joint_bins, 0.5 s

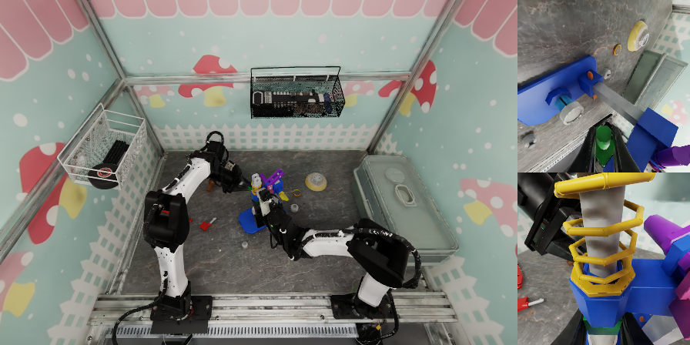R joints 56 101 45 41 28 7, 331 45 158, 87 45 -21, 47 -88 2, 30. L joints -14 115 98 -57 48 -39, 396 85 162, 2 -77 -64, 32 -60 73, 13. Camera -115 47 883, 63 -1 -78, -1 -100 0

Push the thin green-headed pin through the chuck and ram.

128 128 128 128 128 128 48 127 126 125 130 128 126 1
